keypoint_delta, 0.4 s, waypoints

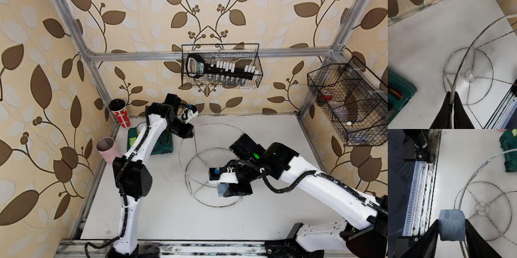R 83 653 290, -53 85 -3, -8 -1 100, 44. L -44 683 561, 49 85 21, 72 -26 -64, 4. Camera 879, -3 75 66, 100 4 0

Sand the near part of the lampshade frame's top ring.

R503500504500503548506503461 L499500500499501500506499494
